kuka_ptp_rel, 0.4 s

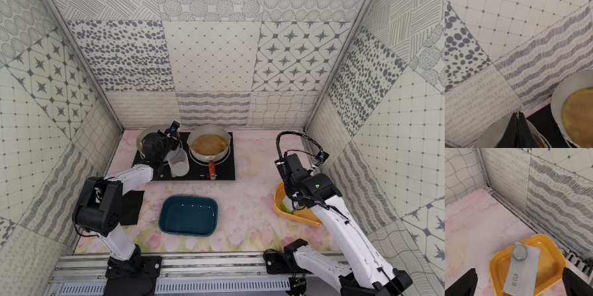R joints 24 57 68 -74 51 55, 226 -348 289, 57 -59 -57, -71 -70 1, 93. L joints -14 100 59 37 -1 30, 513 178 252, 97 -23 -6, -23 -84 -49, 4. Camera -127 -21 890, 63 -2 -78, -2 -100 1

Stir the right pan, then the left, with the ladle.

R: GRIP(93.0)
L: PTP_REL {A1 -0.07, A2 0.09, A3 -0.12, A4 0.45, A5 -0.40, A6 -0.14}
L: GRIP(0.0)
